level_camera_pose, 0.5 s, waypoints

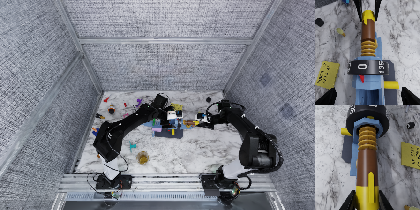R 265 737 449, -69 69 22, 8 -23 97, 30. L 104 705 452, 70 70 15, -6 27 -96, 89. Camera 878, 0 78 63, 100 0 0
R566684362431569522508477597030 L526676363570570515494527404089

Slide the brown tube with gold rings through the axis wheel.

R564684362430568522508477597016 L526676363570570514493527404089
